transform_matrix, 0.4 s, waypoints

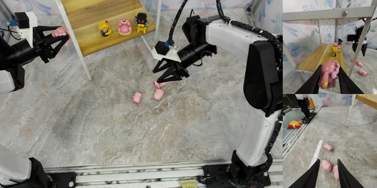R 322 -78 112, -24 80 -55, 97 20 -14, 42. L 421 224 222, 53 -85 0, -85 -53 -3, 42. Camera -41 -4 701, 45 -2 -89, -5 -100 0
right matrix: 0.000 0.970 -0.242 0.322 0.570 0.199 0.797 -0.078 0.821 -0.138 -0.553 0.112; gripper: 0.042
left matrix: -0.028 -0.850 0.526 0.421 -0.012 -0.526 -0.851 0.224 1.000 -0.030 0.005 0.222; gripper: 0.042

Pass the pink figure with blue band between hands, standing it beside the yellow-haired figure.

right matrix: -0.132 0.963 -0.233 0.339 0.596 0.266 0.758 -0.118 0.792 -0.039 -0.609 0.070; gripper: 0.041
left matrix: -0.005 -0.856 0.517 0.449 0.003 -0.517 -0.856 0.192 1.000 -0.003 0.005 0.211; gripper: 0.038
